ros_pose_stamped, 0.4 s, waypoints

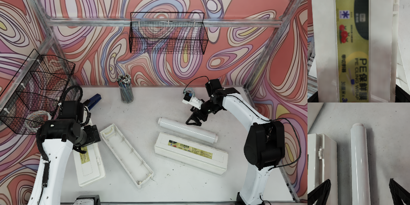R 409 -130 136, 13 57 -81, 91 -40 -13, 93. L 224 337 228, 33 15 -93, 41 -91 0, 88. Camera -114 56 880, 64 0 -77, 0 -100 0
right_pose: {position: {x: 0.4093, y: -0.1298, z: 0.1363}, orientation: {x: -0.807, y: -0.503, z: -0.219, w: 0.218}}
right_gripper: {position: 0.0934}
left_pose: {position: {x: 0.2243, y: 0.3374, z: 0.2283}, orientation: {x: -0.961, y: -0.206, z: -0.182, w: 0.038}}
left_gripper: {position: 0.0879}

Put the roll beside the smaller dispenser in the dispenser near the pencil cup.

right_pose: {position: {x: 0.4153, y: -0.1353, z: 0.1353}, orientation: {x: -0.798, y: -0.517, z: -0.198, w: 0.237}}
right_gripper: {position: 0.0938}
left_pose: {position: {x: 0.2244, y: 0.3374, z: 0.2282}, orientation: {x: -0.961, y: -0.206, z: -0.182, w: 0.039}}
left_gripper: {position: 0.0764}
